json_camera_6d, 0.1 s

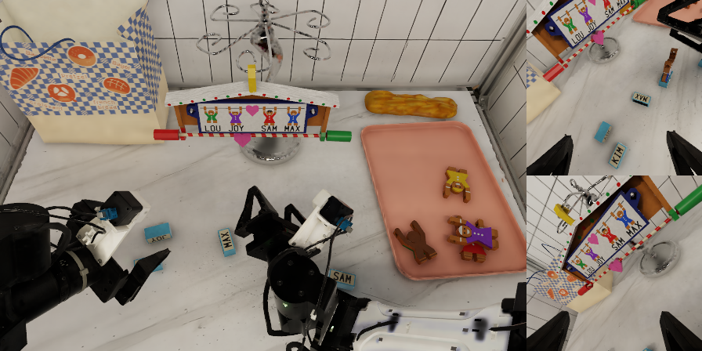R 16 44 611, -19 -77 61, 66 37 66, 85. L -178 84 555, 48 -27 83, 70 69 -18, 86. Camera 714, 1 -56 -83
{"right": {"position": [0.016, 0.044, 0.611], "rotation": [0.732, -0.524, -0.435, 0.655, 0.368, 0.660], "gripper": 0.085}, "left": {"position": [-0.178, 0.084, 0.555], "rotation": [0.529, -0.670, -0.520, 0.697, 0.693, -0.184], "gripper": 0.086}}

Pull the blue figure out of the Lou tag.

{"right": {"position": [0.026, 0.067, 0.600], "rotation": [0.556, -0.596, -0.579, 0.810, 0.234, 0.538], "gripper": 0.086}, "left": {"position": [-0.178, 0.084, 0.555], "rotation": [0.529, -0.669, -0.521, 0.697, 0.693, -0.183], "gripper": 0.086}}
